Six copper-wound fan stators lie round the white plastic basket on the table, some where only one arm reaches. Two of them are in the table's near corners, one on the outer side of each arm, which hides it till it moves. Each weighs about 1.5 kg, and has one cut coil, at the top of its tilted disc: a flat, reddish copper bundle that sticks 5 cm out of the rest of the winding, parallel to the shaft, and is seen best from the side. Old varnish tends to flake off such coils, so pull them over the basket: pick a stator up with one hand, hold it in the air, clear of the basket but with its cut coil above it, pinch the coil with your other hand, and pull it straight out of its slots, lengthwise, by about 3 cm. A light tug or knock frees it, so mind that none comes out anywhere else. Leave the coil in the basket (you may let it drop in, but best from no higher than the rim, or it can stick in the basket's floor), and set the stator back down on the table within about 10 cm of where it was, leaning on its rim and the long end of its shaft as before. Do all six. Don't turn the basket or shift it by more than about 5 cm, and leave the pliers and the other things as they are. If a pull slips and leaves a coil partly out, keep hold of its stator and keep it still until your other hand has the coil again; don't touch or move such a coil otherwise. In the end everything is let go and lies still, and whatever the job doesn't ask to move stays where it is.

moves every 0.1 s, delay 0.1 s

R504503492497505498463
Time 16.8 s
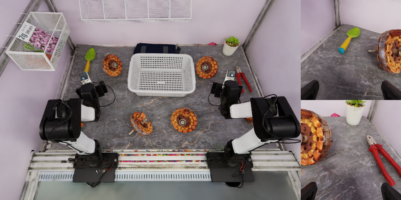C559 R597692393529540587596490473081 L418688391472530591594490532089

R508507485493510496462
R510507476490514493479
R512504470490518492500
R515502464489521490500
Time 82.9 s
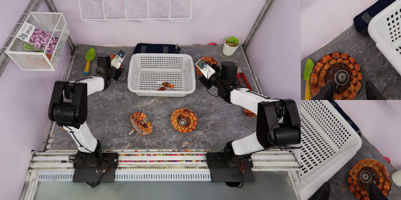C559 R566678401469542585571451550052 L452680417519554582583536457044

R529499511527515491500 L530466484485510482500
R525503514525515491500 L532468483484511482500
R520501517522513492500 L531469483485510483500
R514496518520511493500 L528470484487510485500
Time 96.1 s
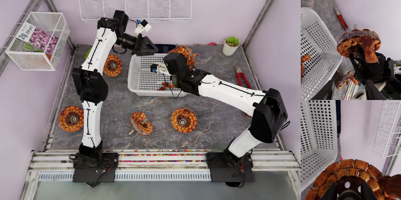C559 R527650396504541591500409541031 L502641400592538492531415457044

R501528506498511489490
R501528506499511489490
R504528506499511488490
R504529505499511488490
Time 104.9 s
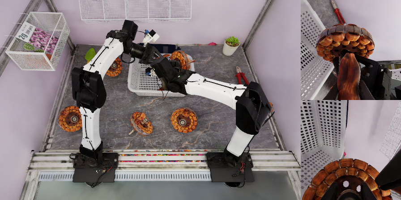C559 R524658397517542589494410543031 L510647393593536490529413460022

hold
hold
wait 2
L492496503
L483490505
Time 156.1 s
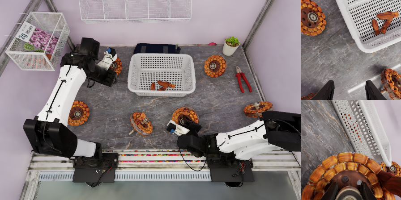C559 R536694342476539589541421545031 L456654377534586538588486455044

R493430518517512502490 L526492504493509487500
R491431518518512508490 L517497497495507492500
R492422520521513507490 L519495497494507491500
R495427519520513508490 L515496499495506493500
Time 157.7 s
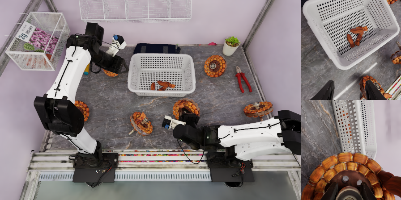C559 R534684347483539590520412542031 L467649382553580528578467447044

R502422519523517513490 L509500498497504496500
R503424519522517515490 L507500499497503497500
R506419525523519509490 L513497503496505495500
R507424524522519509490 L512497502497504495500
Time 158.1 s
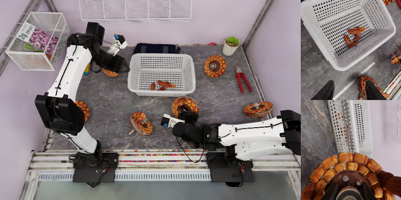C559 R533679348483537591518410540031 L468649383556579525576463446044

R507427522521519510490 L510498501498504496500
R506422524522519506490 L514498502496505494500
R507428522521518506490 L512498502497504495500
R507426523521518505490 L514497504497505494500
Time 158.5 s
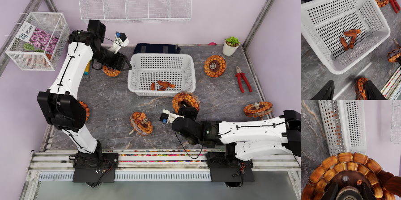C559 R533673353488534593514407535031 L472647385561576523572459444044

R505424530522520501490 L518496504496506491500
R505428527521519503490 L515495504496505492500
R505432523520519507490 L512498502497504494500
R505426527522519506490 L515497502496505492500
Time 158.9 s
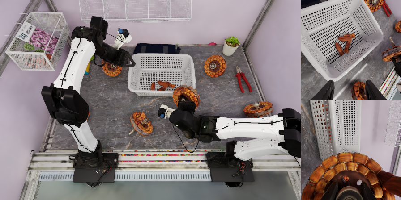C559 R532670357493532594505406533031 L475646388565573520568454443044

R505429524521519507490 L513497501496505494500
R504431521521518510490 L511498501497504495500
R506431517521517512490 L509500498497504496500
R504431528521519508490 L514497501496505493500
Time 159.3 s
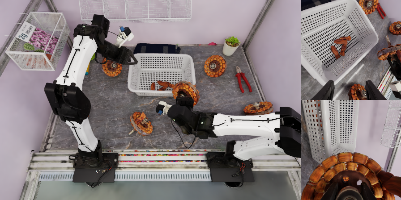C559 R531667360496530595498405530031 L477645389569570517565451442044

R503433527520519509490 L514497502496505493500
R500431538521521506490 L519496506496506491500
R502431528521519509490 L514499501496505493500
R501431527521518509490 L514497502496505493500
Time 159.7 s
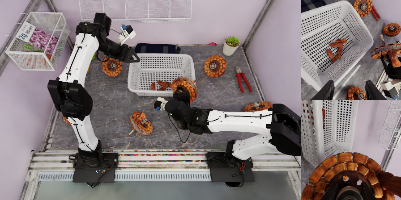C559 R529667367502529596489405529031 L481643392574566514559446440044

R500434533520519508490 L516496502496505491500
R497437543519520506490 L520494506496506489500
R499438537519519509490 L517497503496505491500
R498439537519518508490 L518496504495506491500
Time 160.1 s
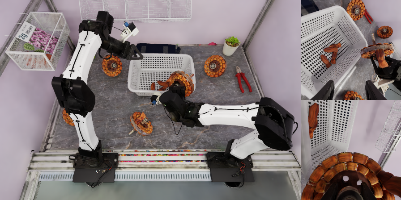C559 R527667376509528596481406529031 L485642394579560510553441439044

R495441538519517507490 L519495504495506490500
R489444545518517506490 L522494507495506489500
R489444544518516508490 L520498505495506490500
R491443539518515509490 L517499503494505491500
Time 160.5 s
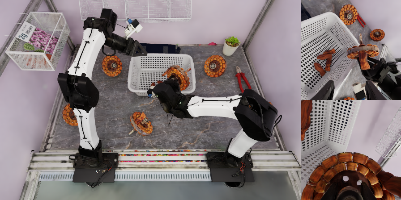C559 R523669386516528595473409531031 L490640397584554506545436437044

R492442533518514510490 L513499502495504493500
R492441529519513511490 L511499500495503494500
R494441524519512511490 L509499499495503495500
R496442520518512511490 L508501499495502496500
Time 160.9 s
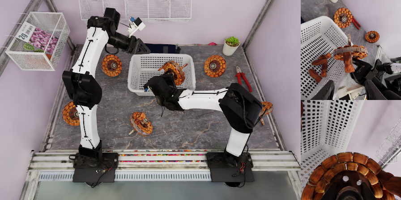C559 R520671393519528594470410532031 L493640399587550503540434437044

R498441519519512512490 L507502500496502497500
R498439519519512513490 L506504499495502497500
R499440518519512512490 L506503500496502497500
R500439516519512513490 L505504499496501498500
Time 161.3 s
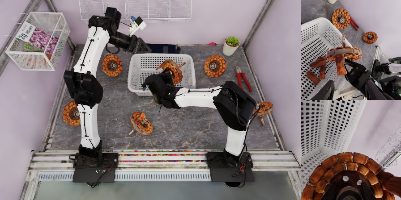C559 R518672396520528594468411533031 L494639399588548502538433436044

R500440516519512512490 L504504499496501498500
R500441516519512512490 L504503498496501498500
R500440515519512512490 L503503498496501498500
R502439513519512513490 L503504498496501498500
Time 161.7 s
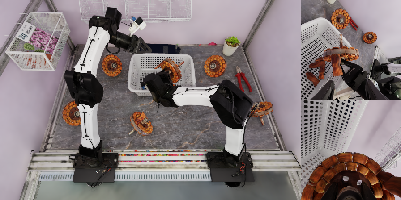C559 R517673398521528594467412533031 L494639399588548502538433436044

R504437511519512513490 L503504499496501498500
R504436510519512513490 L503504499496501499500
R504436510519511513490 L502504499497500500500
R505437510519512513490 L501502499
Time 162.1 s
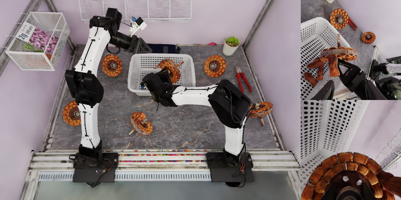C559 R516673399521528594467412533031 L495641399588547499537430438044

R505440509519511513490
R507446507518511512490
R510455504516511511490
R511464501513510509490
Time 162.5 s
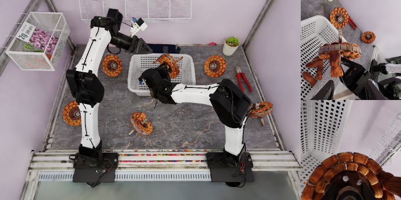C559 R515665401522521595473408527031 L495641399588547499537430439044

R510472500510508507490
R508479499507506506490
R504484499505503505490 L500498499
R501489499503501504490 L500497499
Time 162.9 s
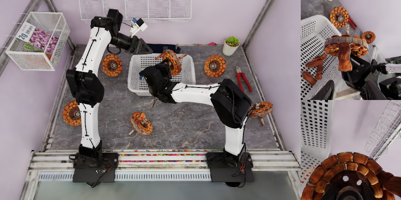C559 R518659401529515594478405522031 L495641399588547499537430439044

R498496500 L500497499
R496502500 L500496500
R495507501498497499490 L500496499
R495509500497497499490 L500496499
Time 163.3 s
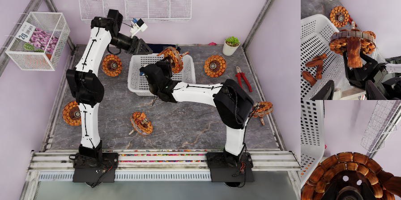C559 R519655401531512594482403519031 L495641399588547499537429440044

R495508500497497499490 L500496499
R496508500497497499490 L500498500
R496508501497497498490
R496507501497497498490 L500502501
